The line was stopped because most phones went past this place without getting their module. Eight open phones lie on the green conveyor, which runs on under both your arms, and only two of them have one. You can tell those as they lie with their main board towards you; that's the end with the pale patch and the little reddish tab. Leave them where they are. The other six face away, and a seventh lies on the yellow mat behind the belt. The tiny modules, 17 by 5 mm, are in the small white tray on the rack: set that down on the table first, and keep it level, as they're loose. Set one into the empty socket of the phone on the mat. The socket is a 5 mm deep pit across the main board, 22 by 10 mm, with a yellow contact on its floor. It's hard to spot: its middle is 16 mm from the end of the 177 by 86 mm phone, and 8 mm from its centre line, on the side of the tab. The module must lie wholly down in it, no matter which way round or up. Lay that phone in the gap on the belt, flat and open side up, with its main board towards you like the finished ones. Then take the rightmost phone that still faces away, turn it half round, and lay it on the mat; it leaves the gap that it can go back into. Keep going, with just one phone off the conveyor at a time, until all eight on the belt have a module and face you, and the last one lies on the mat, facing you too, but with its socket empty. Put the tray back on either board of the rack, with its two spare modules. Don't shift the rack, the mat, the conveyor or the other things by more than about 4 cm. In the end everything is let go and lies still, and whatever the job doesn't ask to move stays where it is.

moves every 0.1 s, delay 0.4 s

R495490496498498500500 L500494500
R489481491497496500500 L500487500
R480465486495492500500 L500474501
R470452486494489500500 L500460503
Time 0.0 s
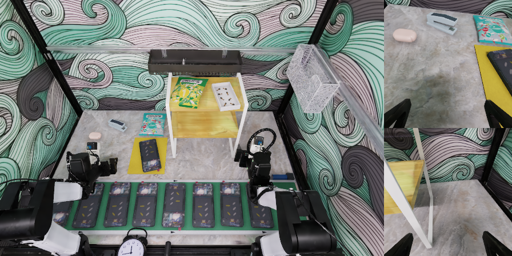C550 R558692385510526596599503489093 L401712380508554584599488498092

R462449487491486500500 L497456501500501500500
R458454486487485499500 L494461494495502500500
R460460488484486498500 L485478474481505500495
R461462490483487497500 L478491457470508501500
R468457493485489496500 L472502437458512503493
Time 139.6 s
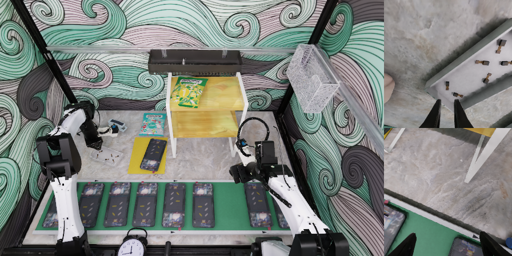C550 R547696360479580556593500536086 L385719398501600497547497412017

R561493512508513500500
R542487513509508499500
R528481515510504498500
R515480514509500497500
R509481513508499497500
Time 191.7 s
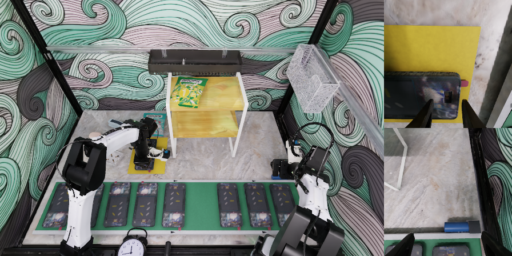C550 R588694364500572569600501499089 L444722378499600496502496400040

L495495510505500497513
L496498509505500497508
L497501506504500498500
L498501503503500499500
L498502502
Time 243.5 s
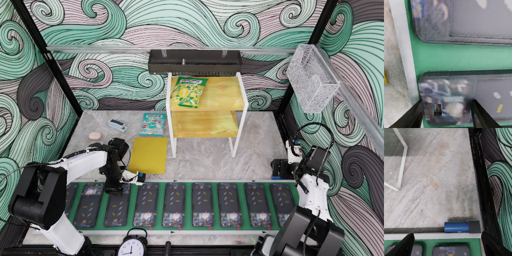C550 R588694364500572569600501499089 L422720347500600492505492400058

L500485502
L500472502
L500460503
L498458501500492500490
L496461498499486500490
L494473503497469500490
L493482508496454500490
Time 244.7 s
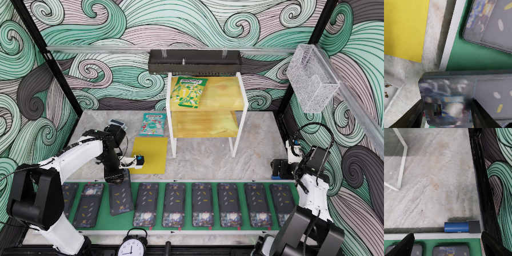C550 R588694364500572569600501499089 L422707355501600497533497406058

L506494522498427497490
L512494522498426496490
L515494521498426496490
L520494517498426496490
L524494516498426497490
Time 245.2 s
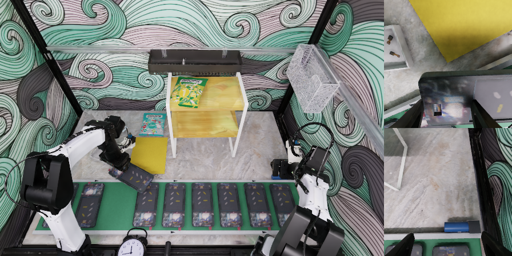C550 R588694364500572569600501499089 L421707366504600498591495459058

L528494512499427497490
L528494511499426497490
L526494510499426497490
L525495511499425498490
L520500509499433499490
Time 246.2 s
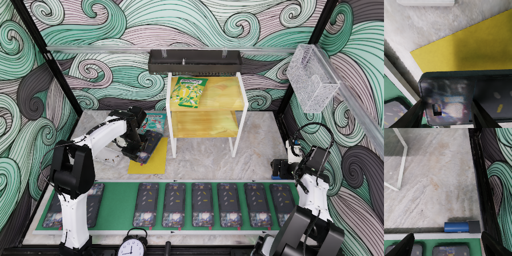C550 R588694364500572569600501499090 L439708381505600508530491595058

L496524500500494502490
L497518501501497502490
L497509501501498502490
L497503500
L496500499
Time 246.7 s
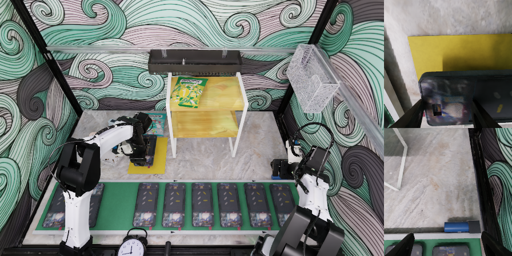C550 R588694364500572569600501499090 L441718382503600507501493600058

L496500497
L495500497
L495500496499499503490
L496500496
L497500496
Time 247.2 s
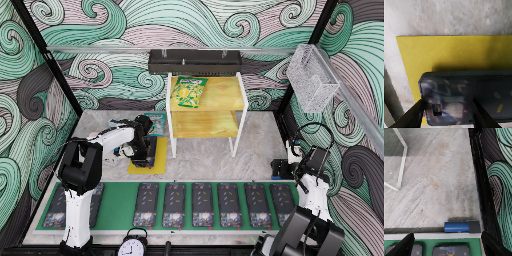C550 R588694364500572569600501499090 L442721383503600509500491600058

L498503496
L499506496
L499509497
L500511499
L501509501
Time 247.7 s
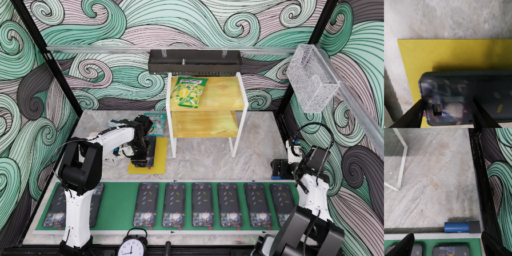C550 R588694364500572569600501499090 L441721383501600509499491600058

L502507503
L502504503
L502504503
L502503502
L502503502
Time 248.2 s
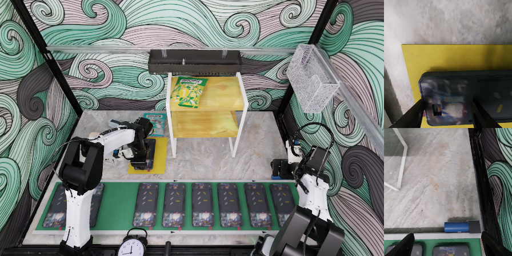C550 R588694364500572569600501499090 L440724381500600507499493600058

L502503502
L502503502
L501503501
L501503500
L501503500500500499514
L501503500500500499514
L501503500500500499513
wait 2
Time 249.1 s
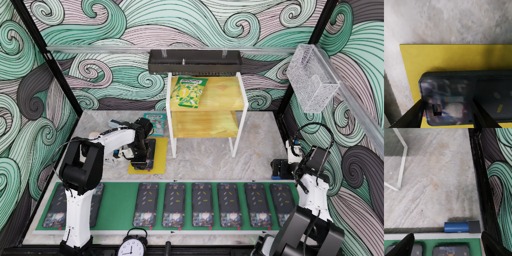C550 R588694364500572569600501499090 L440724381500600507499493600058

hold
L500493499
L500487499
L500476499
L500466499
L492465501500508499494
L483468501500515499494
L463473502499531500480
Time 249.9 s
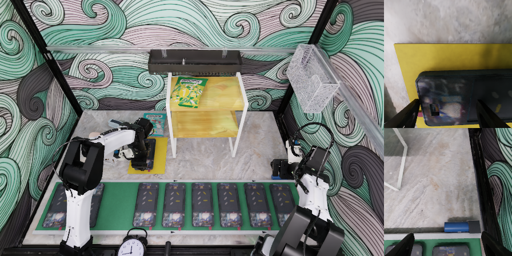C550 R588694364500572569600501499090 L440725382500600508499492600070

L446474507499543500483
L434475511500556500473
L431476512500564500482
L438478511500565500477
L446482509500562500486
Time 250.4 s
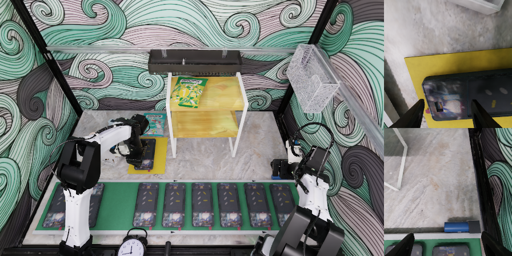C550 R588694364500572569600501499090 L434721382500600504514496599054

L465492505499549500490
L479502501499536500500
L492507499499523500500
L497508500500514500500
L500505501500508500500
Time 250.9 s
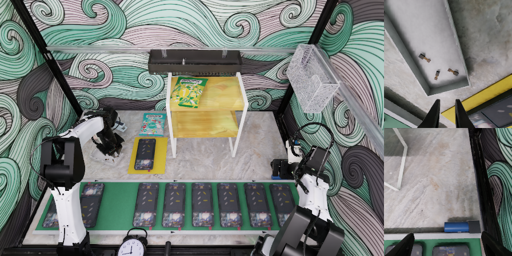C550 R588694364500572569600501499090 L407716387502600502570497572018

L500503502501505500500
L500500502501504500500
L499498502
L499497502
L500497502
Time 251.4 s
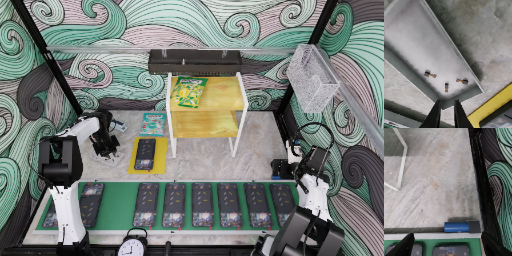C550 R588694364500572569600501499090 L403720386503600499584498554017

L500497502
L500497501
L500497501
L500497501
L500497501
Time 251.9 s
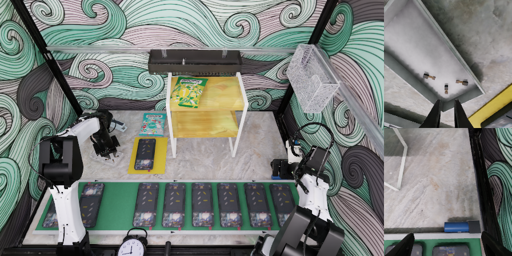C550 R588694364500572569600501499090 L403720386503600500585498552017

L500497501
L500497501
L500497501
L500497501
L500497501
L500497501
L500498501
L500497501
L500498501
L500497501
L500498501
L500498501
L500498501
L500498501
L499503501
L498508500
L499513500
L499519498
L499517496
L499514496
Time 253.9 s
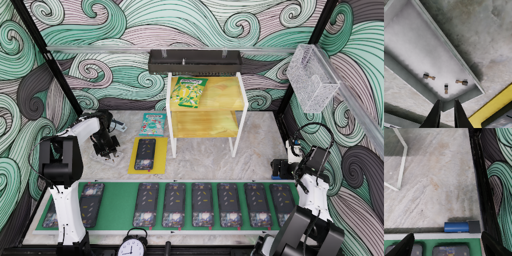C550 R588694364500572569600501499090 L403720387503600500586498551017

L499511497
L499511495
L499511495497499500500
L499510494497499500500
L499509496
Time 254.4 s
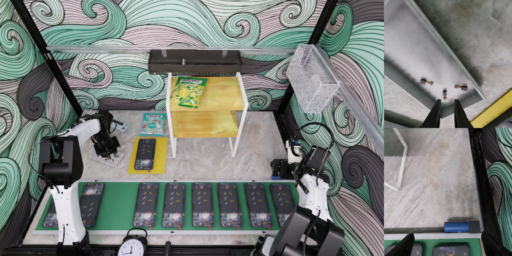C550 R588694364500572569600501499090 L403722387503600502586497551017

L499508496
L499508498
L499509498
L499509499
L499507499
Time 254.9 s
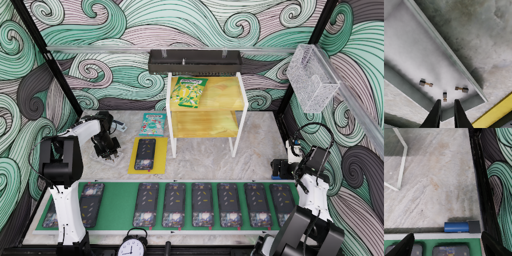C550 R588694364500572569600501499090 L403723387503600502586497551017

L499505500
L499503500
L499503499
L499502499
L499502499
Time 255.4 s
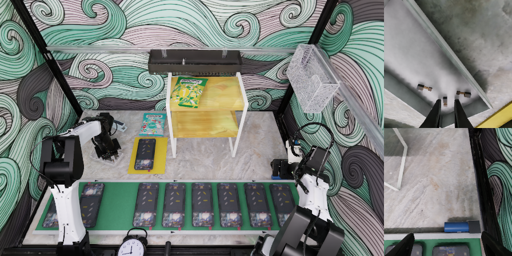C550 R588694364500572569600501499090 L403725387503600501586497551017

L499502499
hold
hold
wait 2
L500500500500500500495
L500500500500500500495
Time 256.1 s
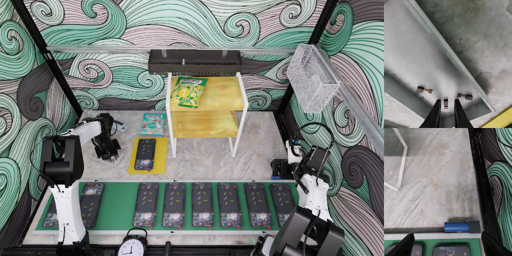C550 R588694364500572569600501499090 L403726386503600500586498552017

L500500500500500500495
L500500500500500500495
L500500500500500500495
L500500500500500500495
L500500500500500500495
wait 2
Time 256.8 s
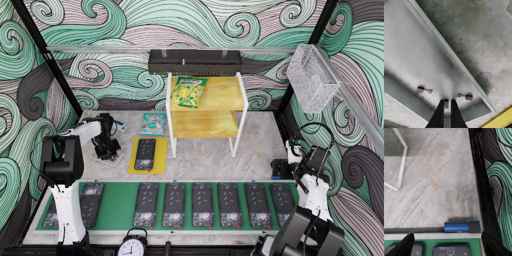C550 R588694364500572569600501499090 L403726386503600500586498552007

hold
L500500500500500500508
hold
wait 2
L500493500
L501486500
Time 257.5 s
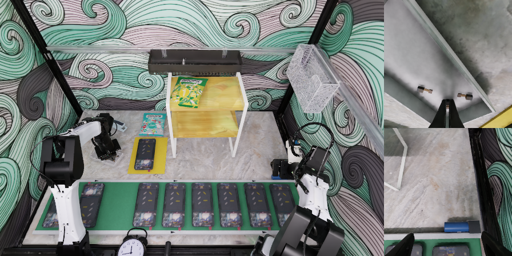C550 R588694364500572569600501499090 L403726386503600500586498552004

L500474500
L501462500
L504458500501507500500
L508458497502513500500
L519465489502529500500
L527469485503543499500
L537475483504556499500
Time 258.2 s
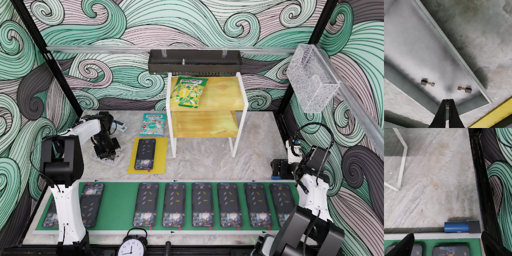C550 R588694364500572569600501499090 L403723386503600498586499552004

L540481481503564499500
L541484484503567499500
L541485490504569498500
L542484496505569498500
L543484499505570498500
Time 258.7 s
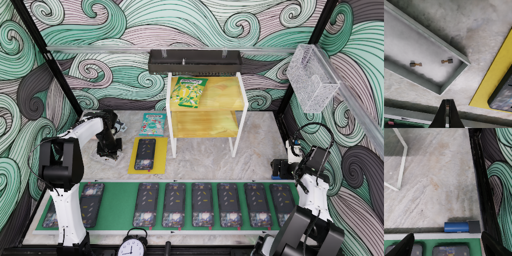C550 R588694364500572569600501499090 L410716381503600496599498516004

L543484503505570497500
L543484507505570497500
L541489510505566497500
L538498509503562499500
L528510505501549500500
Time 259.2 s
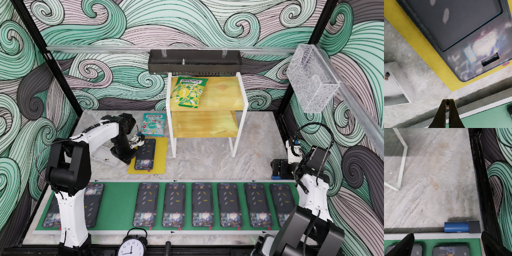C550 R588694364500572569600501499090 L427716376501600492579495439004

L520516505501537500500
L511513505502523499500
L507511507503514499500
L505506504503508499500
L504503503502506500500
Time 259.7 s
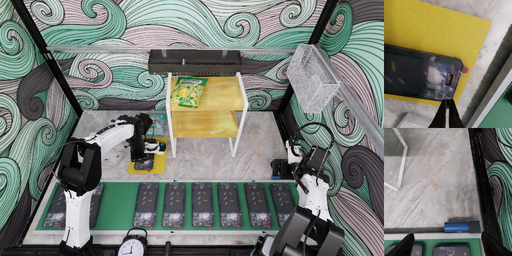C550 R588694364500572569600501499090 L441717377499600495519495402004

L503501502501505500500
L504499503501504500500
L504499502501504500500
L504498502502503500500
L503497503502503499500
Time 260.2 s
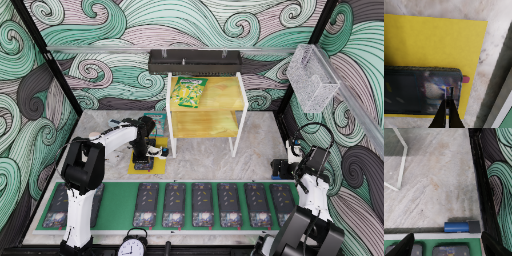C550 R588694364500572569600501499090 L442721378499600496506496400004

L502497503
L502497502
L502497501
L501497501
L501497501
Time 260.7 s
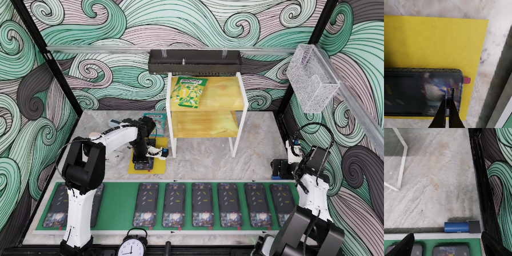C550 R588694364500572569600501499090 L442721379499600496504496400004

L501497501
L501497501
L501497501
L501497501
L501497501
L501497501
L501497500
L501498500
L501498500
L501498500
L501498500
L501498500
L501498500
L501500499
L502502499
L502505498
L502507497
L501508496
L499508494
L498507495
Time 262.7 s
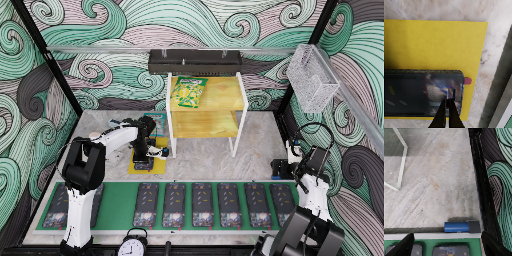C550 R588694364500572569600501499090 L443721379499600497502497400004

L498506495
L498505496
L498505496
L498505495
L498504496
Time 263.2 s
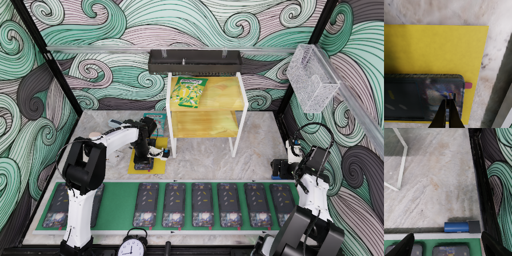C550 R588694364500572569600501499090 L444722379500600498502498400004

L499502498
hold
hold
hold
L500500499
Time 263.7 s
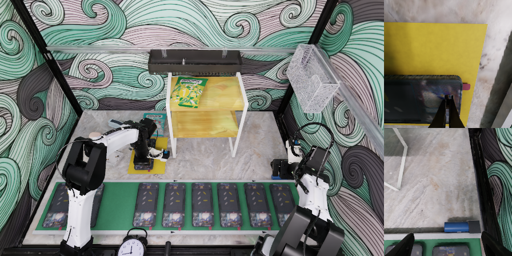C550 R588694364500572569600501499090 L443723378499600497502497400004

L499500499500499500500
hold
hold
hold
hold
hold
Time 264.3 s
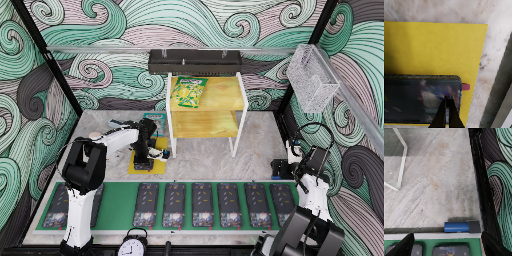C550 R588694364500572569600501499090 L443723378499600497503497400004

hold
hold
hold
L500500500500500500514
L500500500500500500513
L500500500500500500508
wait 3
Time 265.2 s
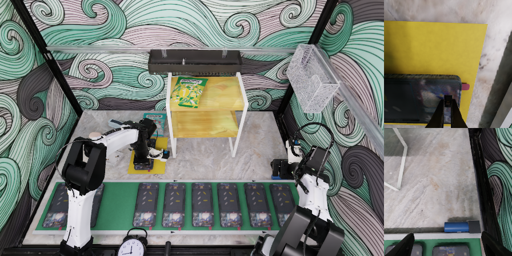C550 R588694364500572569600501499090 L443723378499600497503497400012

L500498500500500500506
L500495500500500500506
L500492500500500500511
L500490500500500500508
L500490500499500501505
L499490503500500500516
L498490506501500500516
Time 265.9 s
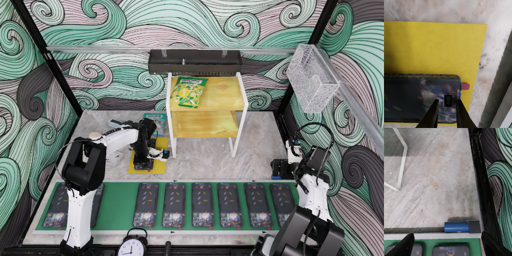C550 R588694364500572569600501499090 L443723378500600497503497400023

L496493507502500500529
L495494508503500501521
L495494509503500501511
L493496511504500501514
L492498513504501501514
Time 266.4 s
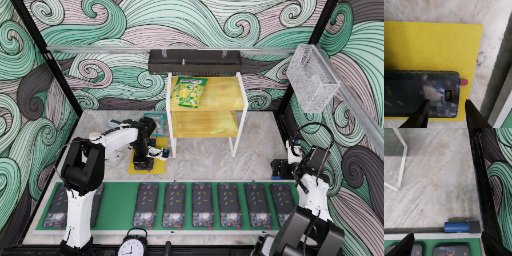C550 R588694364500572569600501499090 L443721378500600497503497400049

L493501512504501501508
L494504510503501501500
L495505507502501501500
L495508505
L494510503
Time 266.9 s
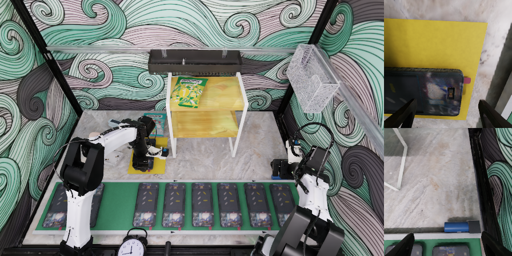C550 R588694364500572569600501499090 L442720379500600498504498400078

L494509503
L494508503
L495507503
L495506502
L495506502
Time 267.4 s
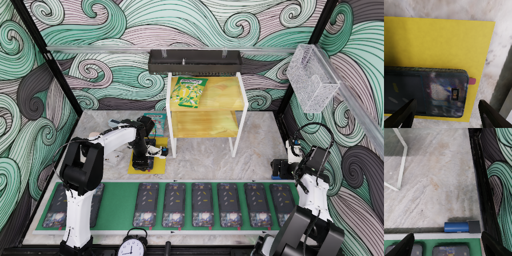C550 R588694364500572569600501499090 L442721380501600500505500400078

L494507501500502503500
L495509501
L496512501
L497511501
L498512501
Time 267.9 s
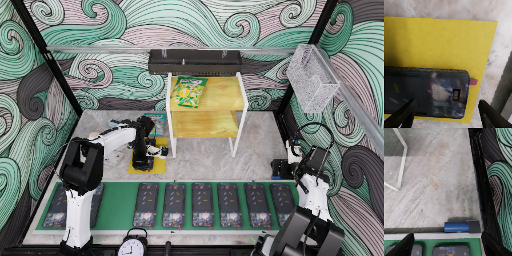C550 R588694364500572569600501499090 L442721381501600501505501400078

L498515500
L498514499
L498516499
L498517499
L498516498
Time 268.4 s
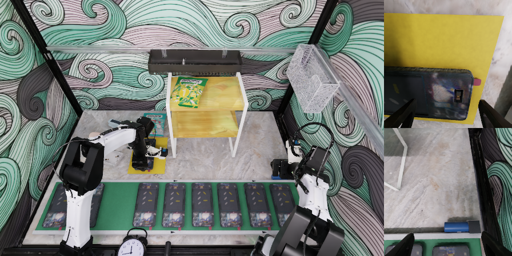C550 R588694364500572569600501499090 L441723381500600502503502400078

L498517498
L498518499
L498516499
L500500500500500500500
hold
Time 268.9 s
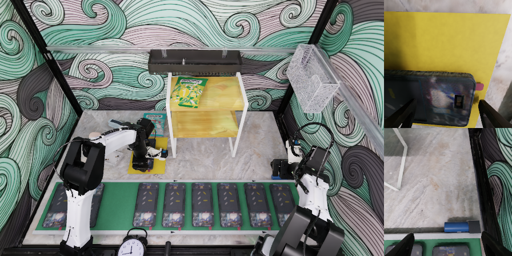C550 R588694364500572569600501499090 L441725381500600502503502400078

L500500500
L500499499
hold
L500500499500500500496
L500502499
L500501499500500500460
L500501498499500500460
L500502497499500500460
L500503498499500500460
L500503498499500500460
